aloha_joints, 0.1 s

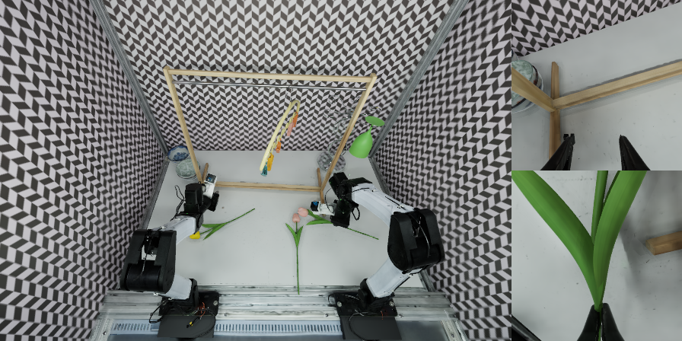R joints 10 97 66 -61 1 -59, 278 -252 73, -6 -3 -100, 94 -35 -5, 4. L joints -3 86 35 20 7 16, 405 266 110, 83 -15 -53, -28 -94 -17, 46. Camera -108 72 902, 62 0 -78, 0 -100 0
[-0.050, 1.500, 0.606, 0.343, 0.122, 0.276, 0.48, 0.181, 1.697, 1.145, -1.060, 0.016, -1.031, 0.04]

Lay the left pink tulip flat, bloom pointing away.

[-0.121, 1.499, 0.722, -0.040, 0.066, 0.383, 0.49, 0.092, 1.641, 1.135, -1.055, 0.000, -0.867, 0.00]
